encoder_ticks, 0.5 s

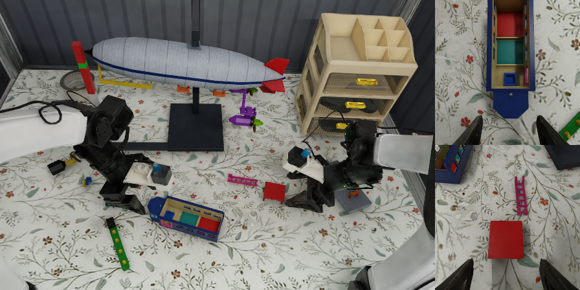R joints -8 92 44 -35 -44 -82, 271 -220 46, 16 69 -70, 98 -22 0, 70. L joints -23 98 61 -50 30 85, 243 113 59, -16 -48 -86, -95 32 -1, 58. Camera -122 2 696, 63 -6 -78, -4 -100 5
1955,3099,2548,1645,1542,1110,70,1790,3159,2739,1478,2389,3018,58

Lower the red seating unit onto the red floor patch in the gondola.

1957,3098,2537,1656,1540,1122,69,1790,3159,2739,1478,2389,3018,58
